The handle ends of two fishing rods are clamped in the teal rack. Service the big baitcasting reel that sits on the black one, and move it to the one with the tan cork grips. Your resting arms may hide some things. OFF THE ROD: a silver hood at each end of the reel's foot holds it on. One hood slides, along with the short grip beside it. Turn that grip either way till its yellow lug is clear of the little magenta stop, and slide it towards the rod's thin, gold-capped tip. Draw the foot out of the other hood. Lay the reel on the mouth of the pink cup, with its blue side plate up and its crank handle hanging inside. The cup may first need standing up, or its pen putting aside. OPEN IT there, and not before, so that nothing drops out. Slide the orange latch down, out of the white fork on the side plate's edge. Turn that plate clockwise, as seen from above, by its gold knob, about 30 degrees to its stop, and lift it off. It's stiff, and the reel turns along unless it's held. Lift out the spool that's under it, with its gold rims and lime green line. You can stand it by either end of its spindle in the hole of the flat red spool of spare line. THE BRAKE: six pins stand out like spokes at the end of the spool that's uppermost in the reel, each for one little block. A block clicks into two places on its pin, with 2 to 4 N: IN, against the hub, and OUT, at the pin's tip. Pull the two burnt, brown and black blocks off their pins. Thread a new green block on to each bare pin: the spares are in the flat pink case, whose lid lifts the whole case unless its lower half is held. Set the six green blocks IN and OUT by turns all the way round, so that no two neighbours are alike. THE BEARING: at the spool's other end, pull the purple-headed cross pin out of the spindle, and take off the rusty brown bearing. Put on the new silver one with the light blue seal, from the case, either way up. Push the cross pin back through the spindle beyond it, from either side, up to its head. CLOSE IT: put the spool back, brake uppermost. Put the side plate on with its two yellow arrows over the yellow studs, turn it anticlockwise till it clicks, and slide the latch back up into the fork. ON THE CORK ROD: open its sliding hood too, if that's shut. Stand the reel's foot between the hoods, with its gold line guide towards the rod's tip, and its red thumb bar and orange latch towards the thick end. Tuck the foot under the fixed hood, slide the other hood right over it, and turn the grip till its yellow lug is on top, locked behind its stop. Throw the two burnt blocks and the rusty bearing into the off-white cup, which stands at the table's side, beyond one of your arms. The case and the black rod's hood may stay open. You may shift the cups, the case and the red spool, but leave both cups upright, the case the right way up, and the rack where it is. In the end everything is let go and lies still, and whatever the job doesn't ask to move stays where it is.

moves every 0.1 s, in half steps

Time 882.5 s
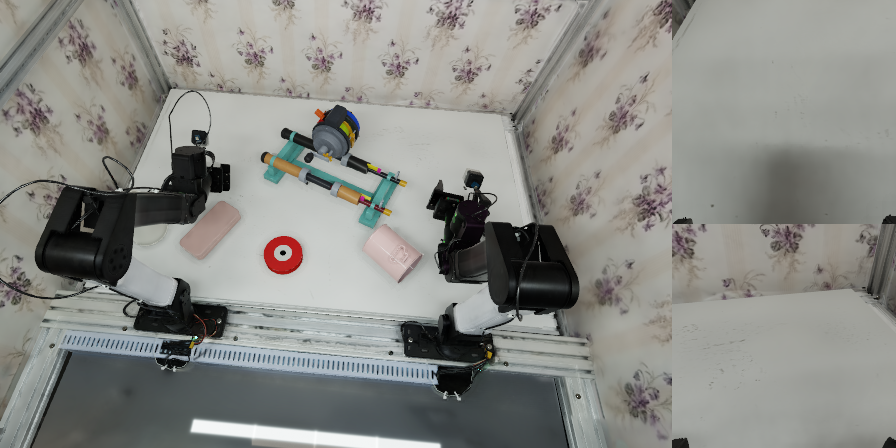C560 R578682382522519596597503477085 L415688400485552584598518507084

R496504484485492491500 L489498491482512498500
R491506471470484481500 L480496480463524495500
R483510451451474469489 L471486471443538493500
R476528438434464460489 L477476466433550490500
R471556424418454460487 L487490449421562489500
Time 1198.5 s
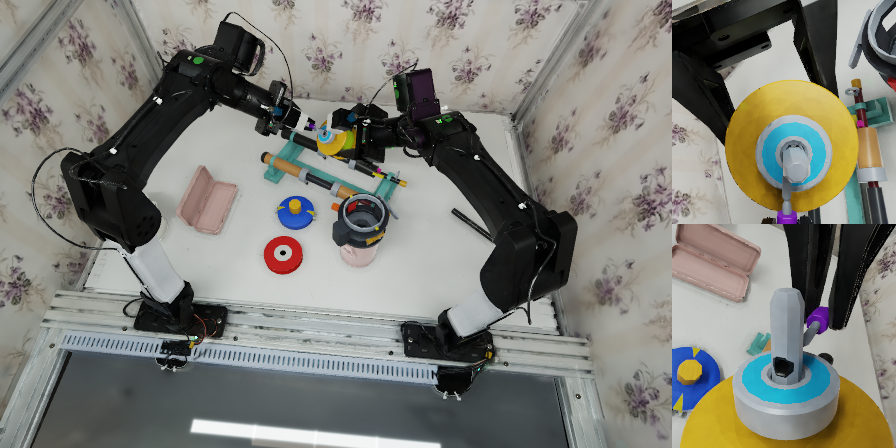C560 R502641382422551535507452587060 L488634383584554504463563432008

R500492496500498500490
R500494498
R500494498
R500496498500498500504
hold
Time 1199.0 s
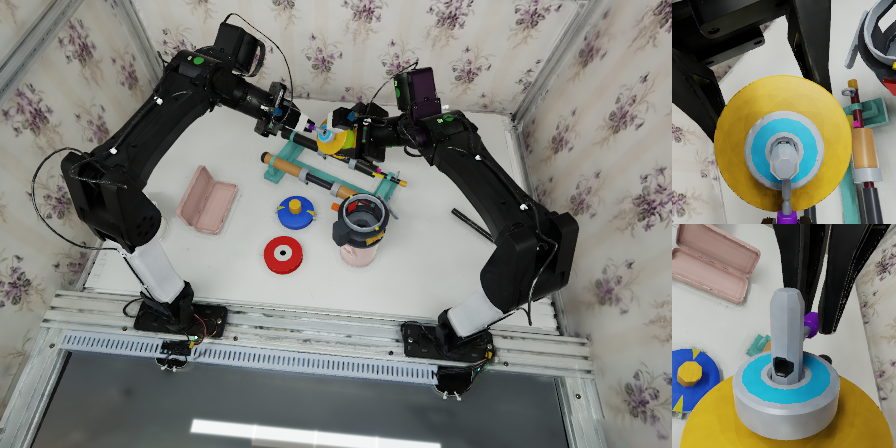C560 R502640381421551535507452587060 L488634383584554503462563432008

R500500500500500500490
hold
hold
R500500500500500500504
L504496496
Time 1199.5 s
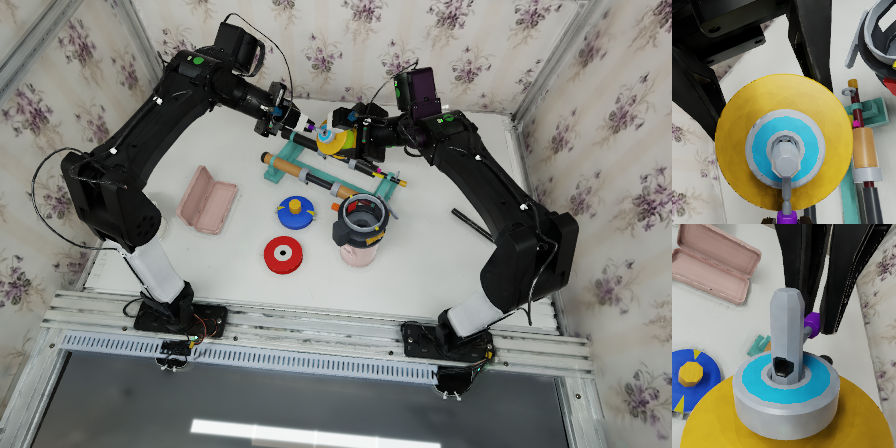C560 R502640381421551535507452587060 L488634383584554503462563432008

R500500500500500500490 L509496493
L509494491502502498500
R500500500500500500504 L511494491
L511492491
R500500500500500500490 L513492489
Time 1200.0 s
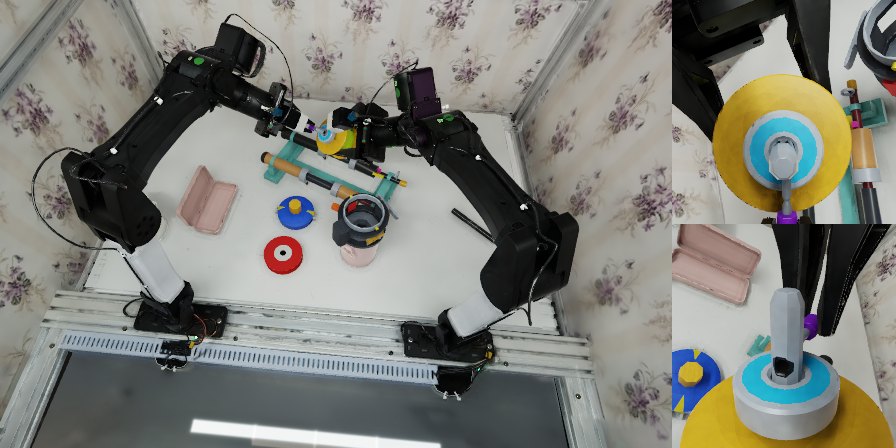C560 R502640381421551535507452587060 L488634383584554503462562431008

L511490491
L507490493
R500500500500500500504 L506488495
L506488495
R500500500500500500490 L506488495
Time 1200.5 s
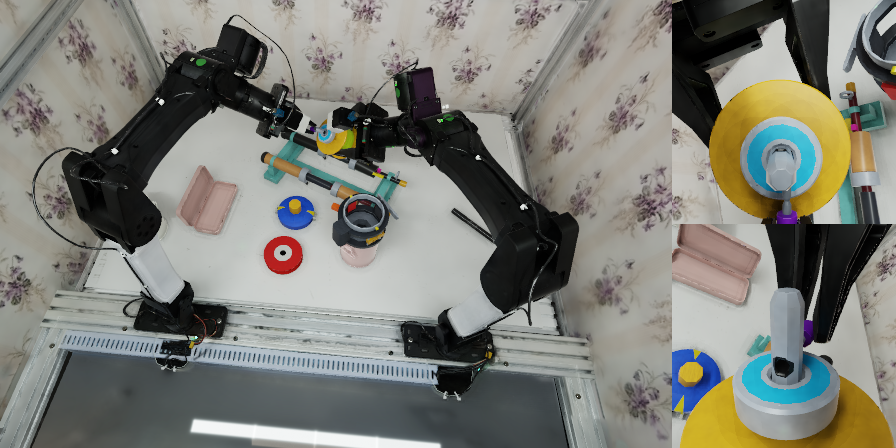C560 R502640381421551535507452587060 L489635382584554503462562431008

L506488495
L503488494
R500500500500500500504 L504490496
R502502502 L503492494
R502502502500502498490 L505496493
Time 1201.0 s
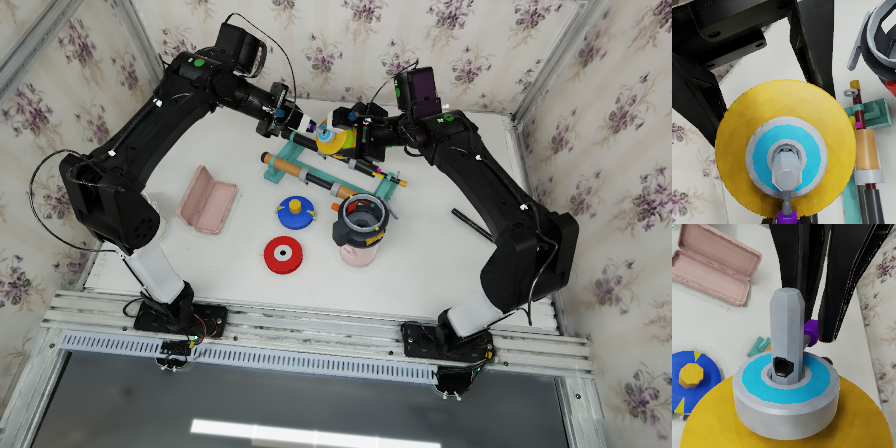C560 R501639381421551534507452587060 L489634382584554505463563432008

L504496496
L504496496
R502502504502502500504 L504496496
R502502504 L504496496
R500502504502500500490 L504496496
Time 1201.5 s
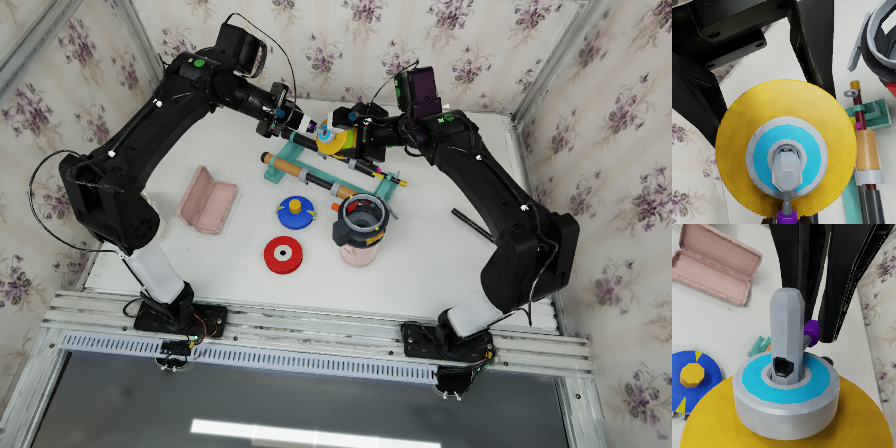C560 R502639381421551534507452588060 L489633382584554505463563432008

R500504504 L502498496
R500504504 L502498498
R500504504500502500504 L502498498
R500504504
R500504504500502500490
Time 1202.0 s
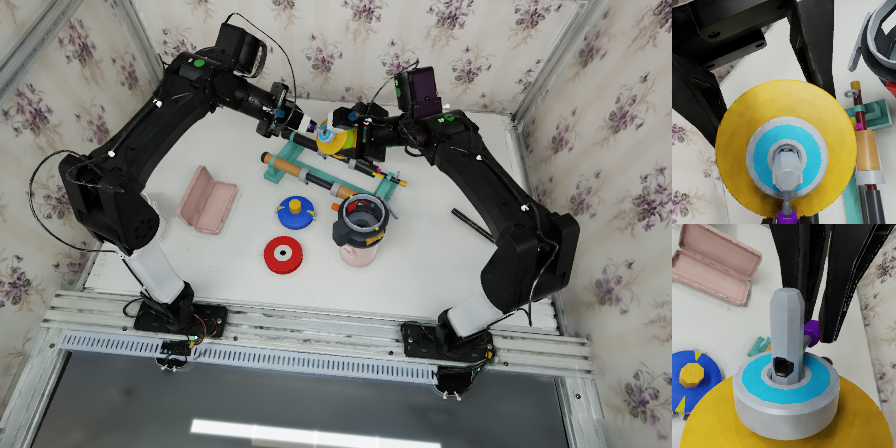C560 R502639381421551534507452587060 L489633382584554505463563432008

R500504504
R500504504500502500504
R500504504
R500504502500502500490
R500504502
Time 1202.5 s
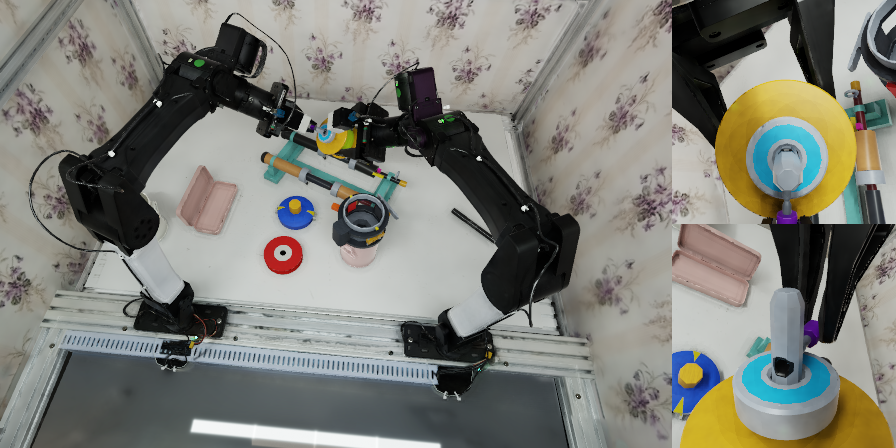C560 R502639381421550535507451587060 L489633382584554505463563432008

R500504502
R500504502498500498504
R500504502
R500504502498500498490 L496500502
R500504502 L492500505
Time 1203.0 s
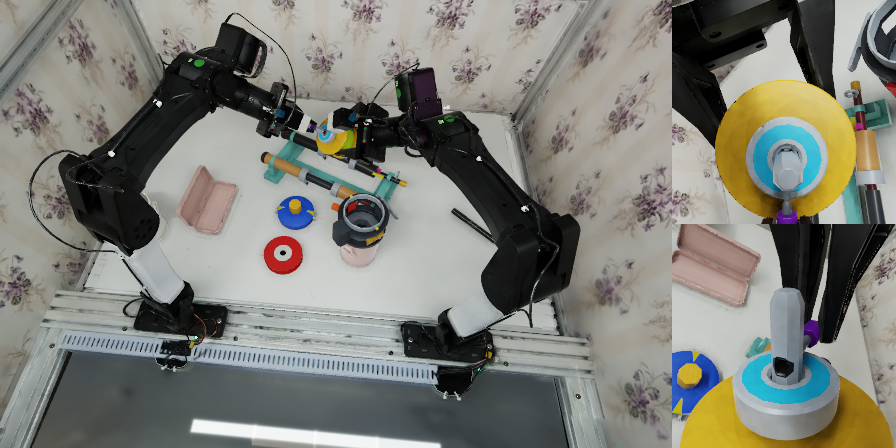C560 R502639381421550535507451587060 L489633382584554504463563432008

L489500507
R500502502498500498504 L485502511
L483506514
R500506500498500498490 L487510511
R502508498 L487512509496498504500
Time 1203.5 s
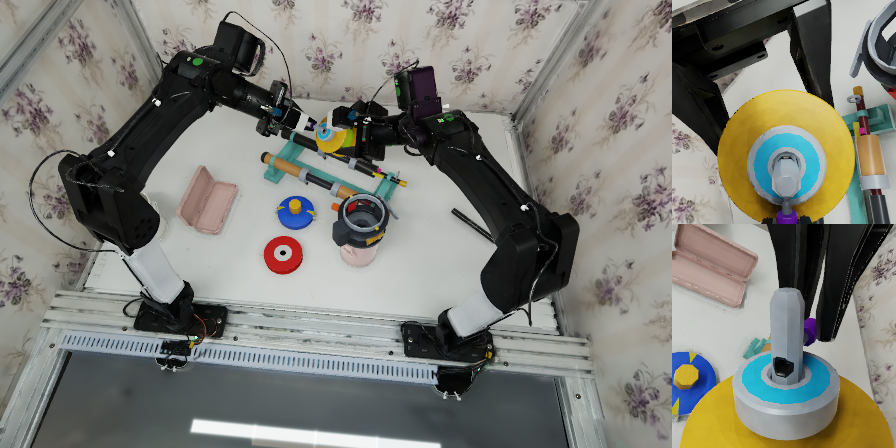C560 R501639382421550535507450587060 L489632382585552503463565434008

R502508498496500498504 L487512511496496504500
R502508498 L487512511496496504500
R502506498498500498490 L487512511496496504500
R502504498 L489508509
R502502498500500500504 L491506509
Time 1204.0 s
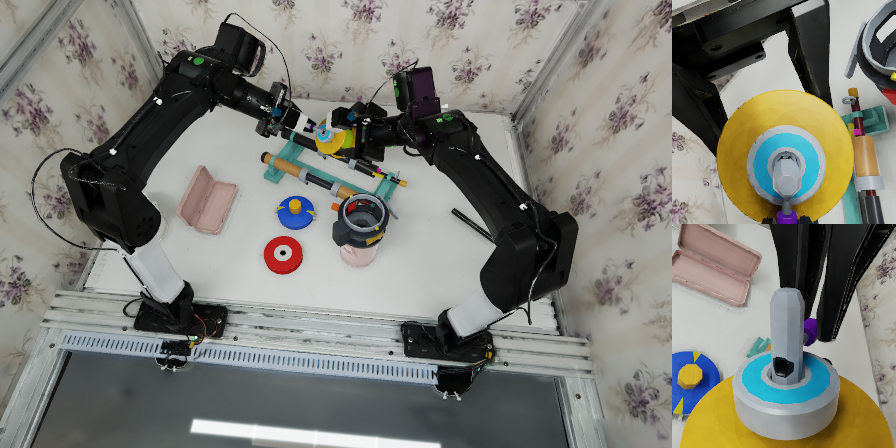C560 R501639381421550534507452587060 L489633382585552501462563432008

L493504509
R502500498500500500490 L493504511
L493504511
L495504509
R502500498500500500504 L500506504
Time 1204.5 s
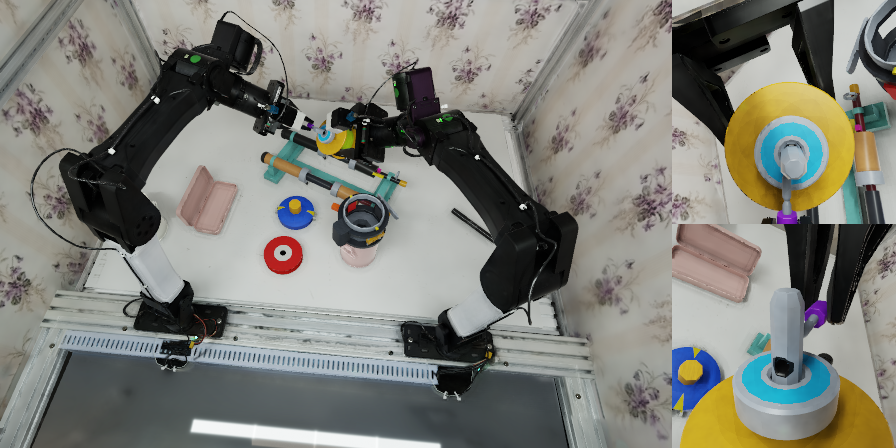C560 R502640381422552535507452587060 L488632382585553502463563432008

R498496496 L502508502
R498494496500498504490 L502508502
R496494496 L502508502
R496492496502496504504 L500508504
R496490496 L500508504
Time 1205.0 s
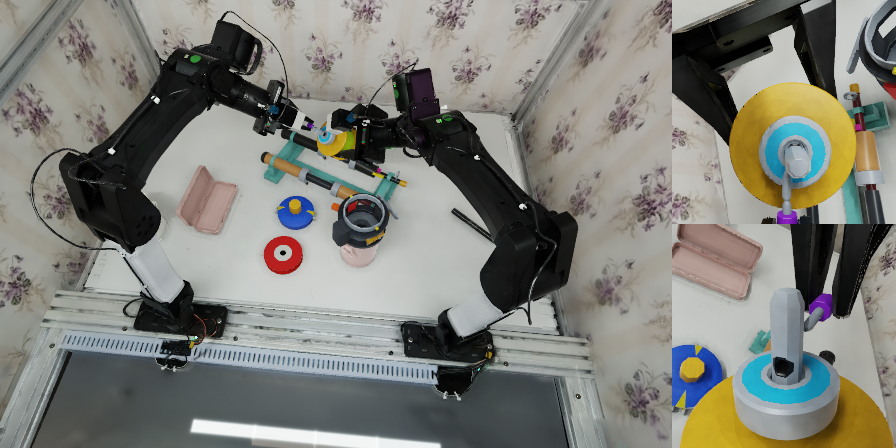C560 R502641381422552535507453588060 L487632383585553503463563432008

R496490496502496504490 L500508504
R496490496 L500506504
R496490498 L500506502
R498492498502498502504 L500506502
R498492500 L500504500
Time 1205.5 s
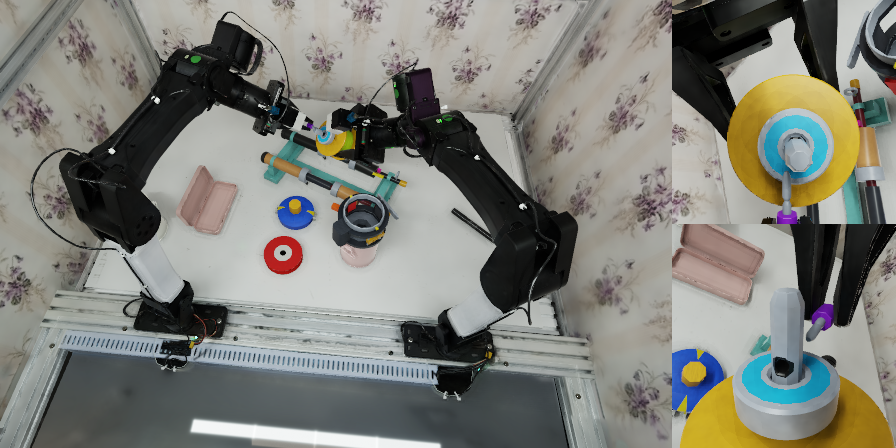C560 R501640381421551534507453588060 L487633383584553504463563432008

R500494500502500500490 L500502500
R500494500
R500494502502500500504
R500494502 L504504498
R500494500502500500490 L506506495
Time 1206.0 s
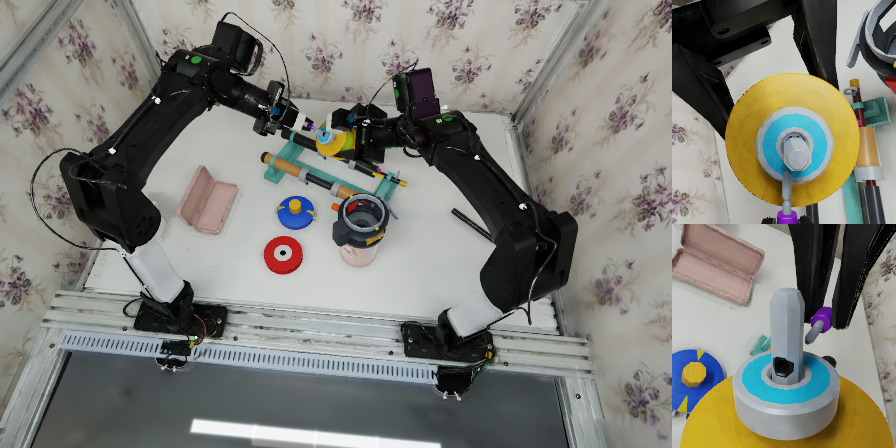C560 R501640381421551534507453588060 L487634383584554503463563432008

R500494500 L507508493
R500494500 L507504493
R500494502502500500504 L504498496
R498494500 L502494496
R498494500502500502490 L499492494
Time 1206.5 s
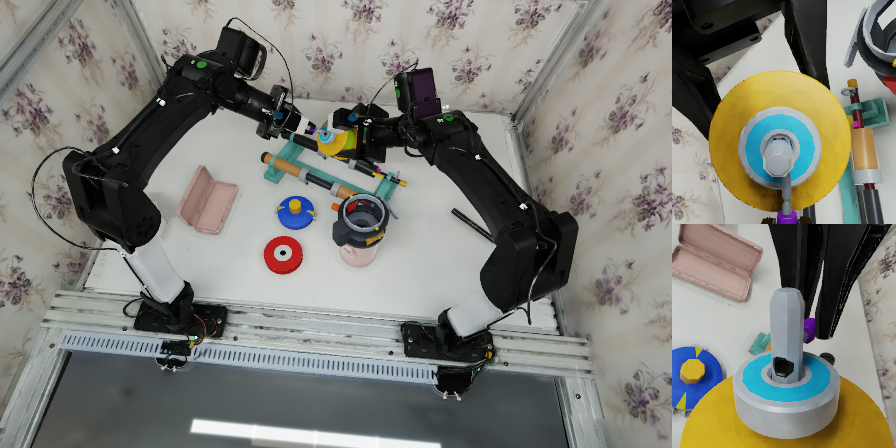C560 R502641381422552534507453588060 L488636383584554503462563432008

R498494500 L499492494
R498494500 L499492494
R498494500502500502504 L499492494
R498494500 L499492494
R498494500502500502490 L499492494
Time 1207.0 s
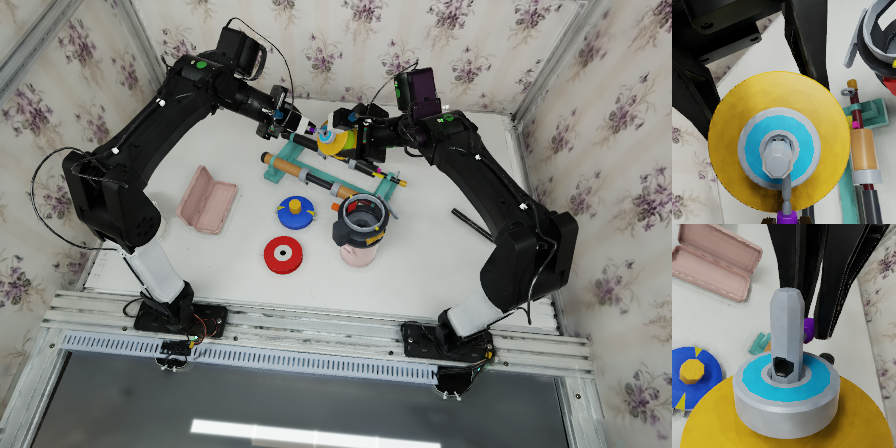C560 R502640382421551534507452588060 L489636383584554503463563432008

R498494500 L499492494
R498496498 L500494496
R500498496500500500504 L498496498
R500502496
R500504496498500498490
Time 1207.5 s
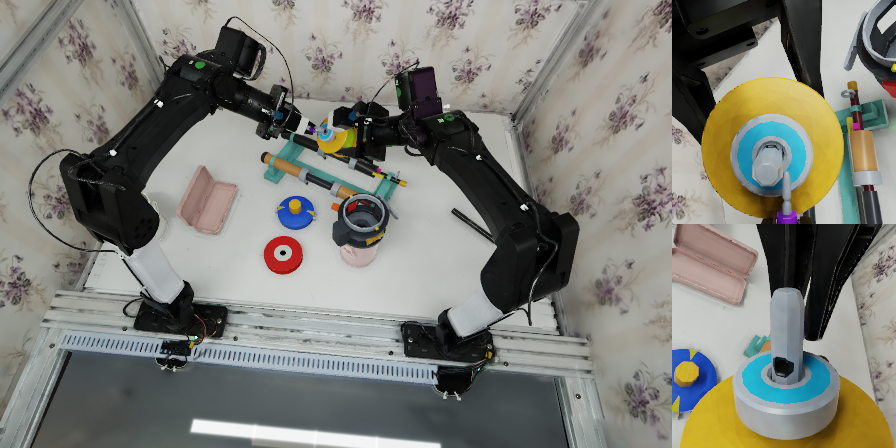C560 R502639382421550535507451587060 L489635382584554503463563432008

R500504496
R500504496
R500504496498500498504
R500504498
R500506498498500498490
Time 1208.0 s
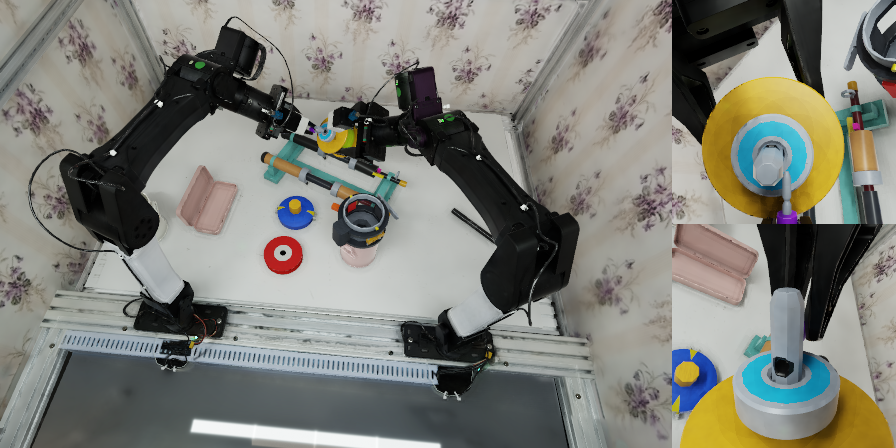C560 R502639382421550535507451587060 L489635382584554503463563432008

R500504498
R500504498
R500502500498500500504
hold
R500502502500500500490
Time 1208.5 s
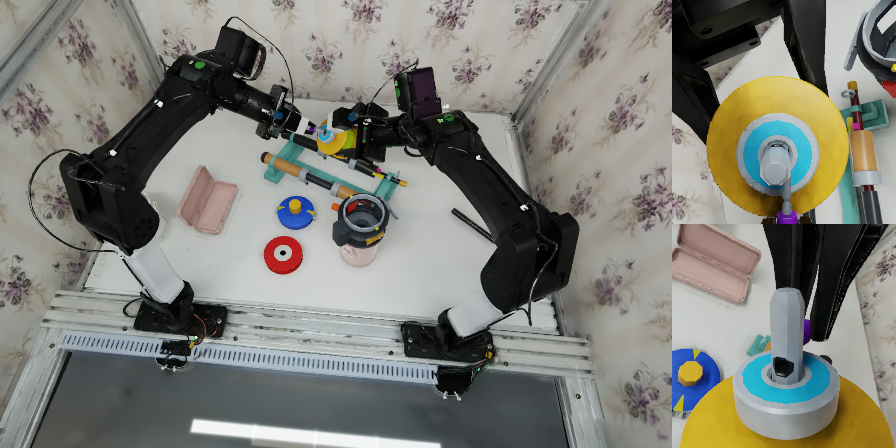C560 R502640381421551535507452587060 L489635382584554503463563432008

hold
L500498502498500498500
R500502502500500500504 L501494506
L500494504
R500502502500500500490 L500494504
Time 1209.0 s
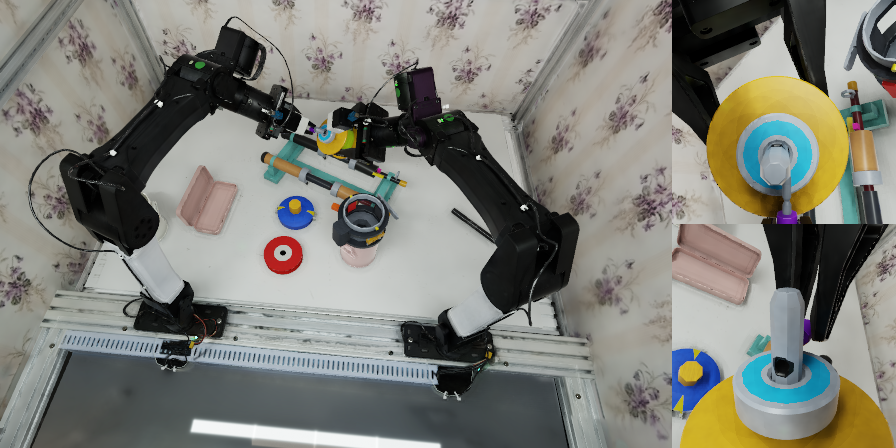C560 R502640381421551535507452587060 L489635382584554503463563432008

L500496504
L500494504
R500502502500500500504 L500496504
L500496504
R500502502500500500490 L500494504
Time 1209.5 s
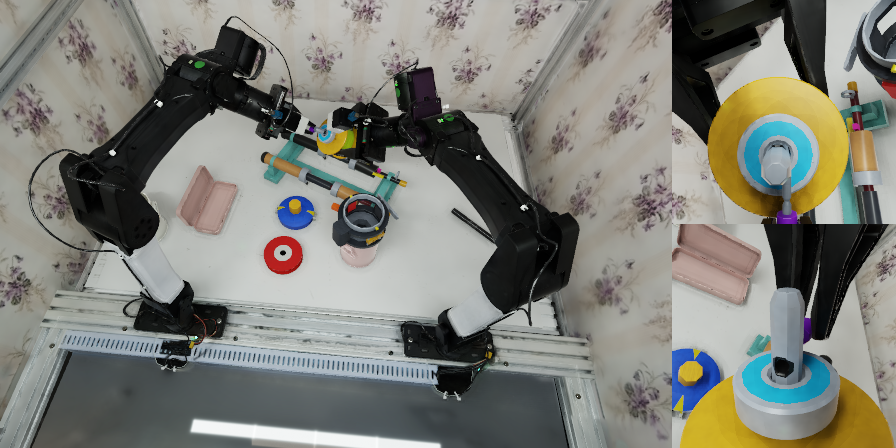C560 R502640381421551535507452587060 L488634382584553503463563432008

L502496504
L502500504
R500502500500500500504 L502506502
L500504502
R500500502500500500490
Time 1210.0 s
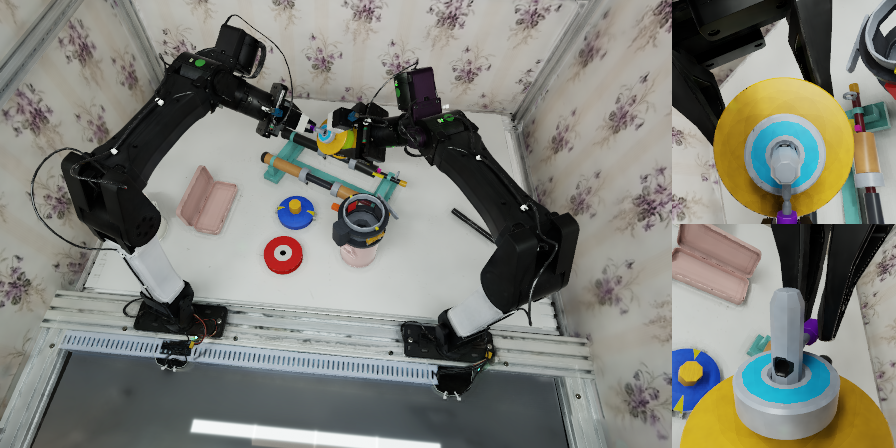C560 R502640381421551535507452587060 L489634383585553503463563432008

hold
hold
R500502500500500500504
L504500498502502502500
R500500502500500500490 L506498495504504502500
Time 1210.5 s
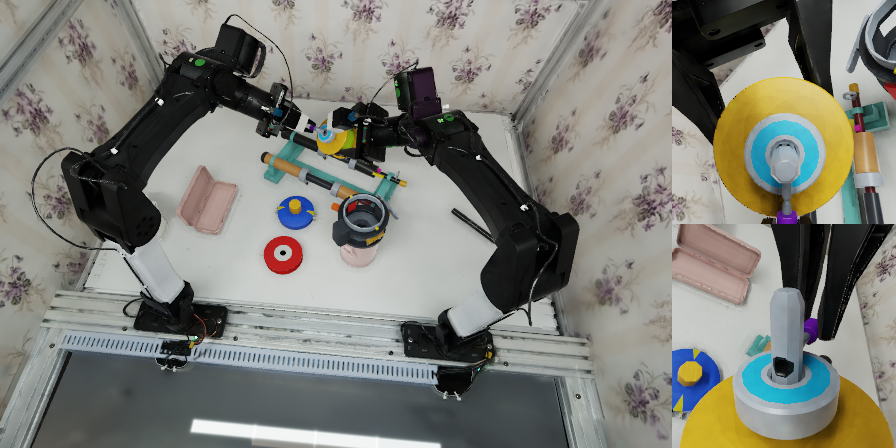C560 R502640381421551535507451587060 L489634383585553503463563431008

L508498495506504503500
L507498493507506505500
R500502500500500500504 L507500493509506505500
L507502493509506507500
R500502500500500500490 L507506493507504507500
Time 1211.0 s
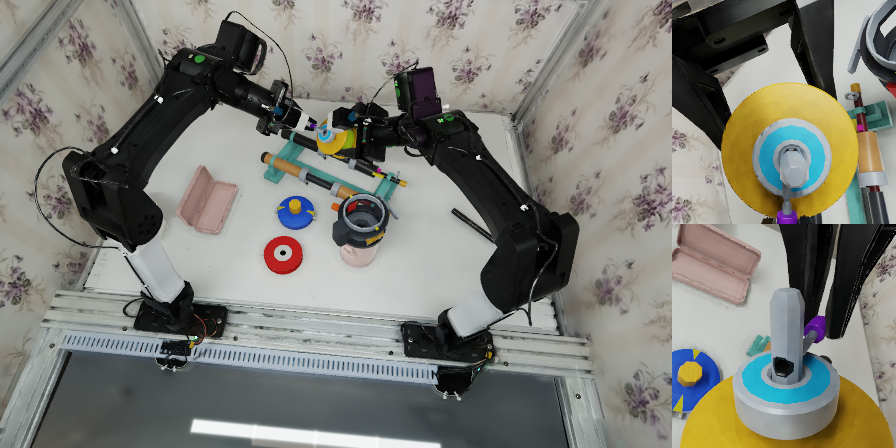C560 R502640381421551535507451587060 L489633383584554502461564433008

L506506495505502506500
R500502500500500500504 L505506493505502506500
L505506493504502504500
R500502500500500500490 L505506493504502504500
L504504496
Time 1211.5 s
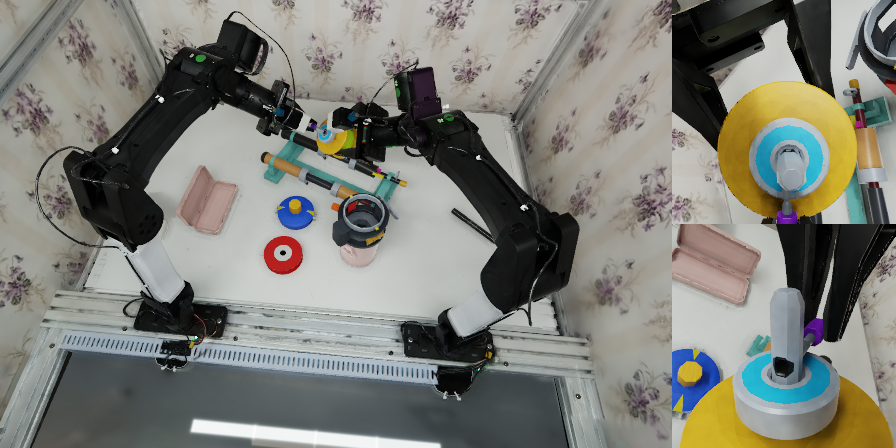C560 R502640381421551535507451587060 L489633383583555503460564434008

R500502500500500500504 L504502496
L504502496
R500502500500500500490 L504502496
L502500496
R500500500500500500504 L502500496
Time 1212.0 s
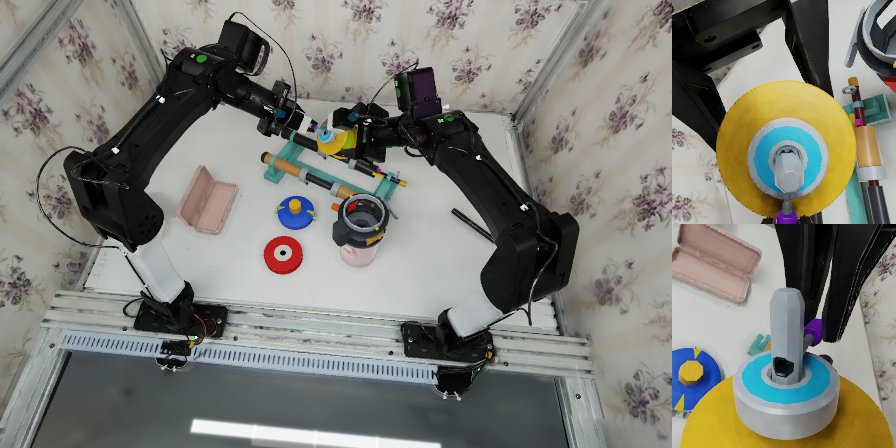C560 R502640381421551535507452587060 L489634383583556503459564435008

L502500496
R498498500500500500490 L502500496
L502500496
hold
R498498502500500500504
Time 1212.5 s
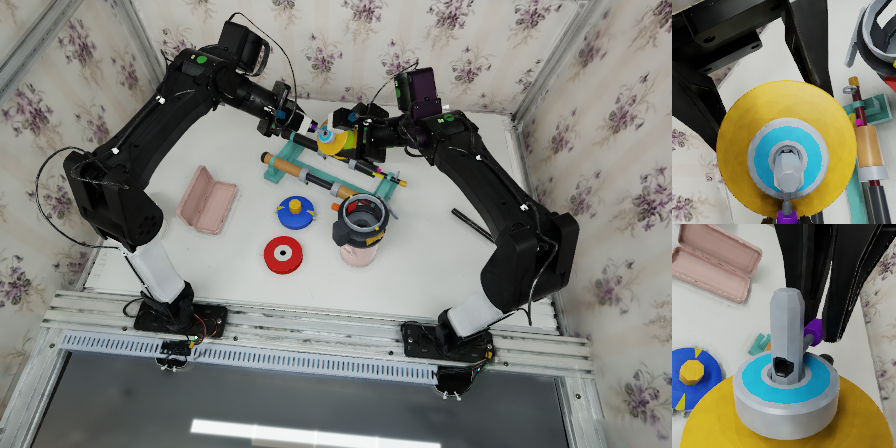C560 R502640381421551534507452587060 L490634383583556503459565435008

hold
R498498502500500500490
hold
R498498502502500502504
R498496502
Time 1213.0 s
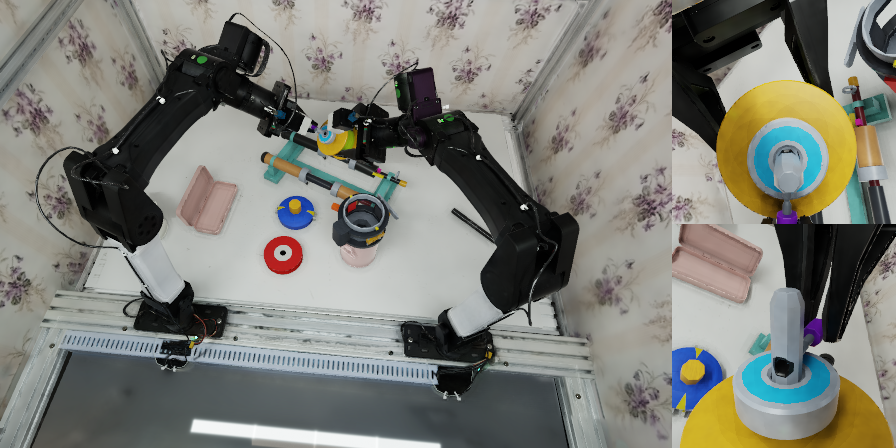C560 R502640381421551534507452588060 L490634383583556503459565435008

R498496502502500502490
hold
hold
R498496502502500502504
hold
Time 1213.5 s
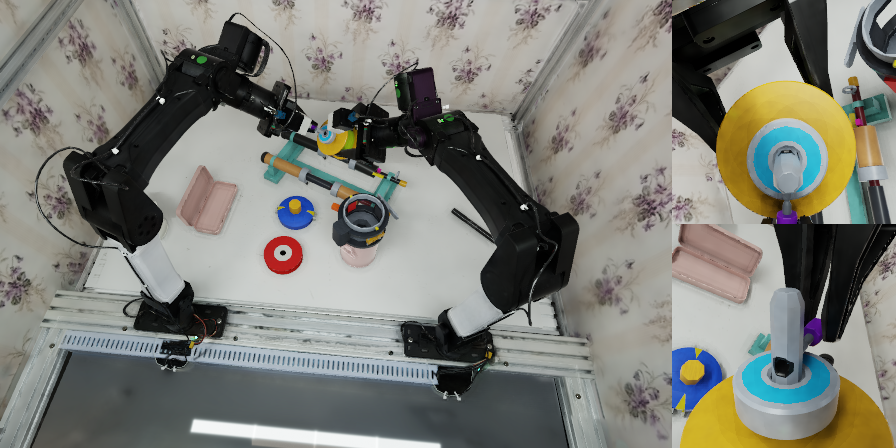C560 R502640381421551534507452588060 L489634382583556504459565435008

R500498502500500500490 L496500500
L492502505
R500498500500500500504 L491504507
L487506509
R500498500500500500490 L487506509
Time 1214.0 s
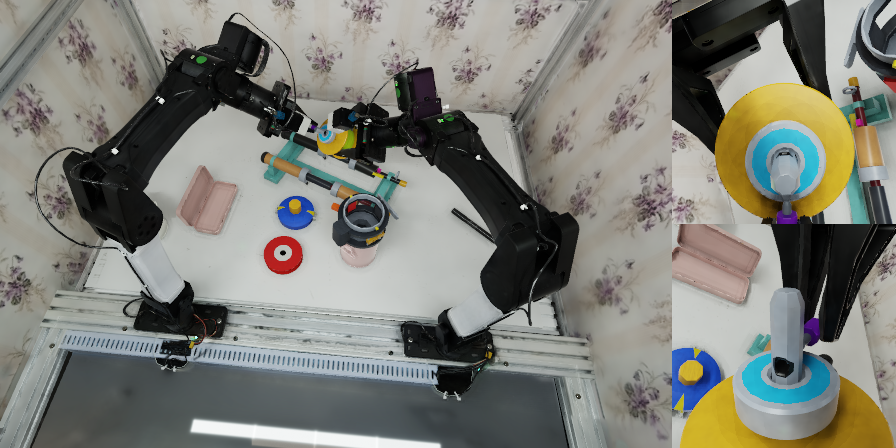C560 R502640381421551535507452587060 L490633382583555503459565436008

R500498500 L489506509
L487508511
R502500498498500500504 L485508513
L485508513
R502500498500500500490 L485510513
